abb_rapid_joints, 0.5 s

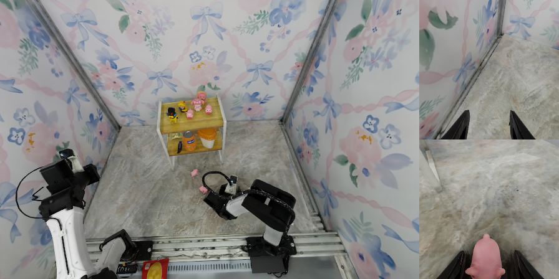R joints 55 99 30 1 59 65, 268 -172 17, 80 -33 -50, -37 -93 1, 54. L joints 29 49 59 -44 4 2, 253 432 281, 74 34 -58, 42 -91 1, 48. Camera -100 -71 892, 62 1 -78, -3 -100 -3
T_ROB_R: MoveAbsJ [55.0,99.5,29.8,1.3,58.8,65.0], vmax, fine, tool0;
T_ROB_R: g_MoveTo 53.9;
T_ROB_L: MoveAbsJ [29.5,49.4,59.1,-43.9,4.1,1.7], vmax, fine, tool0;
T_ROB_L: g_MoveTo 48.1;

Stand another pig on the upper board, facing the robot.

T_ROB_R: MoveAbsJ [54.8,99.5,30.2,1.5,58.2,64.9], vmax, fine, tool0;
T_ROB_R: g_MoveTo 53.3;
T_ROB_L: g_MoveTo 48.6;
